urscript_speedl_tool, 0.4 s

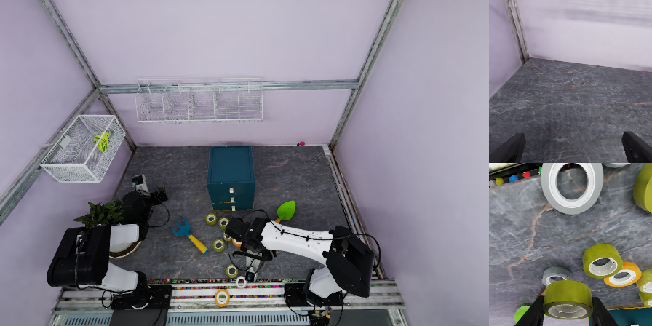R 38 832 268, 5 98 20, -97 0 24, 45. L -410 770 508, -11 27 96, 99 -7 14, 92. Camera 899, -1 77 64, 100 1 0

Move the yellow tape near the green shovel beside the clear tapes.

speedl(in_tool([0.056, -0.026, 0.039, 0.02, 0.00, 0.00]), a=5) # right
rq_move(255) # right
speedl(in_tool([0.000, 0.000, 0.000, 0.00, 0.00, 0.00]), a=5) # left
rq_move(0) # left
